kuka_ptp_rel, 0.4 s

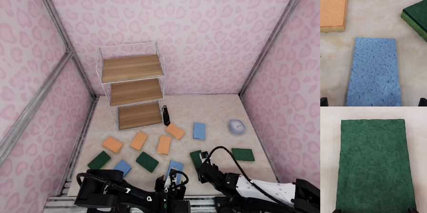R joints 57 57 9 -9 26 34, 177 -171 14, 63 16 -76, 25 -97 -1, 57. L joints -96 94 42 -20 -51 -69, 103 1 58, 76 -25 -60, -30 -95 1, 92. Camera -113 57 894, 64 0 -77, -1 -100 -1

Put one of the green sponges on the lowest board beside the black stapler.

R: GRIP(16.6)
L: PTP_REL {A1 1.45, A2 6.26, A3 -2.82, A4 10.37, A5 0.66, A6 2.76}
L: GRIP(92.8)
